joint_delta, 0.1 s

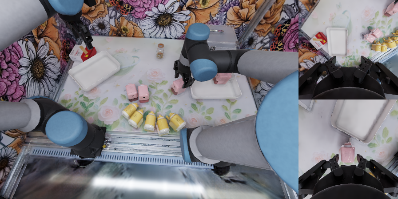R joints -173 -99 139 -130 -90 67, 315 -129 95, 1 1 -100, -86 -51 -1, 64. L joints -205 -116 116 -89 -89 17, 330 304 304, -1 3 -100, -66 -75 -1, 85. Camera -120 10 689, 47 3 -88, 7 -100 0

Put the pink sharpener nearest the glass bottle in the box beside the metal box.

R500513506483500500501
